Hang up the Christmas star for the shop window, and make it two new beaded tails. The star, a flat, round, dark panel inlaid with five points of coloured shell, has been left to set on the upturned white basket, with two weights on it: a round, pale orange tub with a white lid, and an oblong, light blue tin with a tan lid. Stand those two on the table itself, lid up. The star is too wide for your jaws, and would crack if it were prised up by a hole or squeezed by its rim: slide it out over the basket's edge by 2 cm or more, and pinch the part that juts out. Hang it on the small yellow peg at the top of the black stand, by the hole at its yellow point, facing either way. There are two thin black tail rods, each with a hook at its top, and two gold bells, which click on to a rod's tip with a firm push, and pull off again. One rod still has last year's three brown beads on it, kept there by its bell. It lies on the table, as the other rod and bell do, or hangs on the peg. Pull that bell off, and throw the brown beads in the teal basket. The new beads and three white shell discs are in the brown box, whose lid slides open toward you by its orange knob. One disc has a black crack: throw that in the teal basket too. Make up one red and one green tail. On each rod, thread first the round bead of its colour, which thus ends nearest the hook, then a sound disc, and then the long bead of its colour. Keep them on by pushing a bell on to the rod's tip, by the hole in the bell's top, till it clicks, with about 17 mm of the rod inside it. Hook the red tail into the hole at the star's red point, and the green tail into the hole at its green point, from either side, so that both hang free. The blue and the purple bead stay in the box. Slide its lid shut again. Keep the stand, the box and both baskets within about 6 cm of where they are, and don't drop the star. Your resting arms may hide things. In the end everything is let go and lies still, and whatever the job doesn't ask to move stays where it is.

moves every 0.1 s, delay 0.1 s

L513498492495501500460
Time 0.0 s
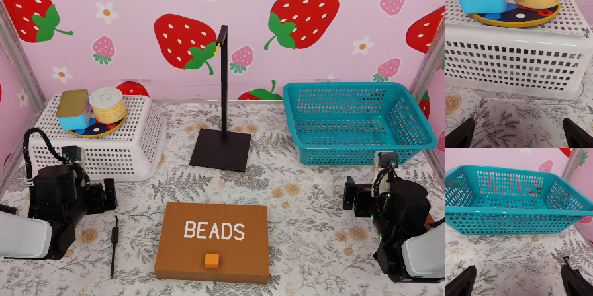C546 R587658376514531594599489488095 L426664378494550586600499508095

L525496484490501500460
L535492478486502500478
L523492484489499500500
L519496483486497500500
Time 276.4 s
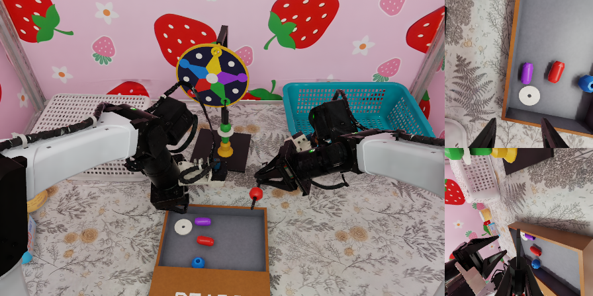C546 R522649370421559518553580471015 L482658360523597510508508401048

L495524487491503503500
L494527487491503503500
L494529487491503503500
L494529487491503503500
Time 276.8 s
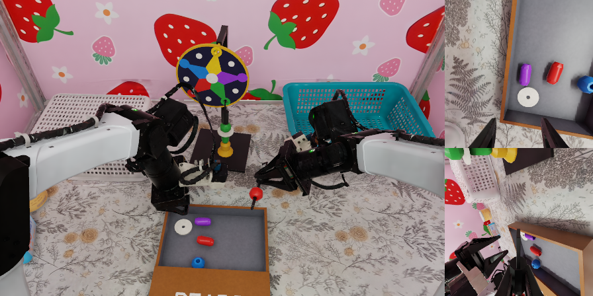C546 R522649370421559518553580471015 L482659360523597509507507401048

L494526487491503503500
L494523487492503503500
L494521487492503503500
L494520486492503503500
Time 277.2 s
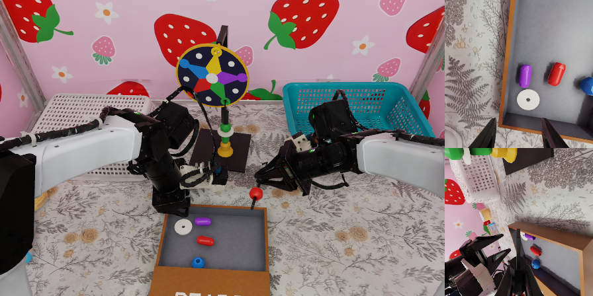C546 R522649370421559518553580471015 L482661360523597508507507400048

L493520486492503503500
L493520486492503503500
L494518487492502503500
L496510492495501502500
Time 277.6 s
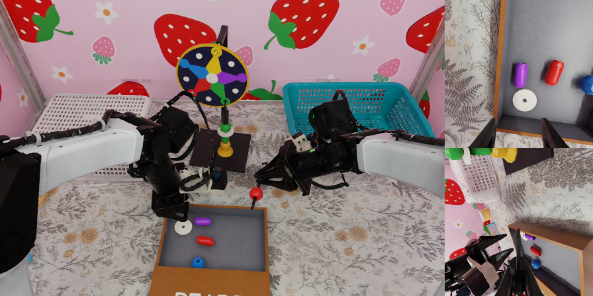C546 R522649370421559518553580471015 L481664358522598504506503400048

L498503495
L499500496
L499500497
L499499498
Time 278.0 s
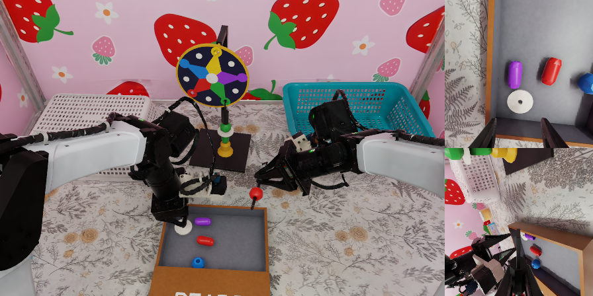C546 R522649370421559518553580471015 L481666357521598502505501400048

hold
hold
hold
hold
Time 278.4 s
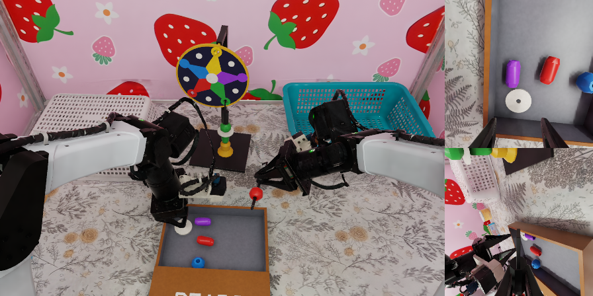C546 R522649370421559518553580471015 L481666357520598501505500400048

L500505500
L501512500
L501517500
L503519503
L504514505
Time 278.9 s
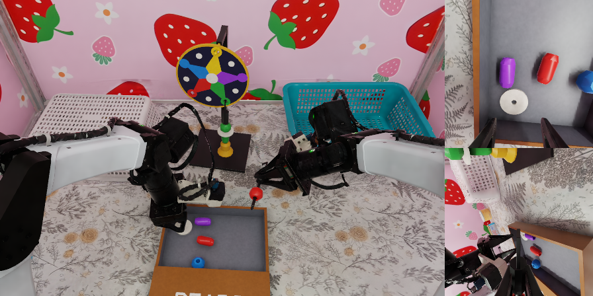C546 R522649370421559518553580470015 L480669355520598500505499400048

L504514506
L504513506
L504513505
L503514504
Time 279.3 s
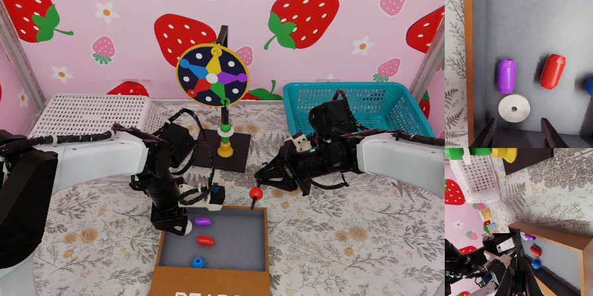C546 R522649370421559518553580470015 L480673355520598500505499400048

L503513504
L503511504
L503511504
L503512504
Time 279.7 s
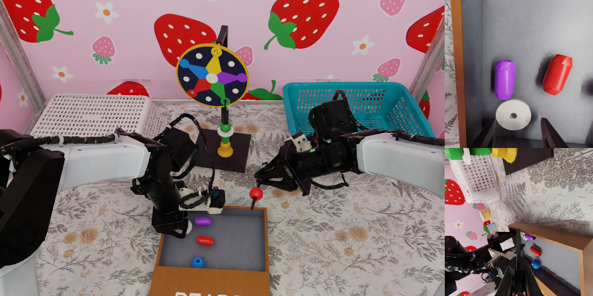C546 R522649370421559518553580470015 L480675355520598500505499400048

L503510503
L503508503
L503505504
L503504503
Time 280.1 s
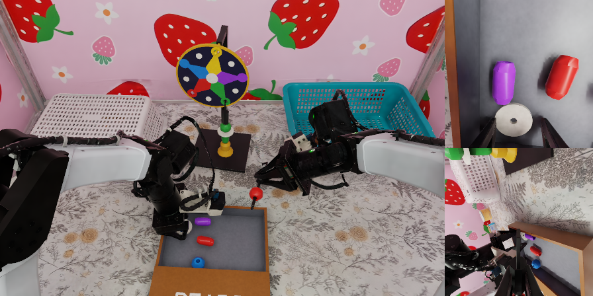C546 R522649370421559518553580470015 L480677355520598501505500400048

L502504503
L502504502
L502502501
hold
